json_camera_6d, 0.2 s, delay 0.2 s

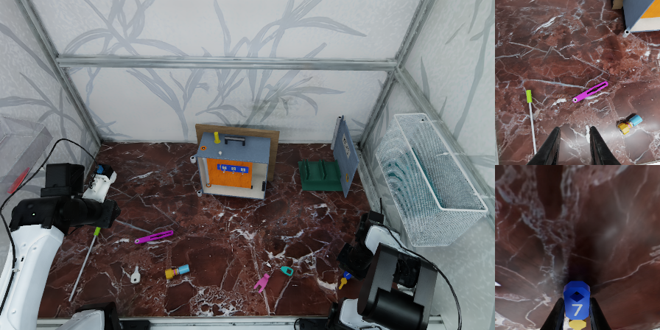R 316 335 882, -2 67 74, 78 48 -41, 21. L -365 124 760, 7 15 99, 98 16 -10, 29. Camera 902, 2 -65 -76
{"right": {"position": [0.316, 0.335, 0.882], "rotation": [0.630, -0.566, 0.532, 0.776, 0.480, -0.409], "gripper": 0.021}, "left": {"position": [-0.365, 0.124, 0.760], "rotation": [0.170, -0.976, 0.136, 0.983, 0.158, -0.096], "gripper": 0.029}}

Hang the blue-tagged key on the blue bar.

{"right": {"position": [0.302, 0.283, 0.895], "rotation": [0.497, -0.730, 0.470, 0.866, 0.386, -0.318], "gripper": 0.000}, "left": {"position": [-0.365, 0.124, 0.759], "rotation": [0.169, -0.976, 0.135, 0.983, 0.157, -0.095], "gripper": 0.029}}
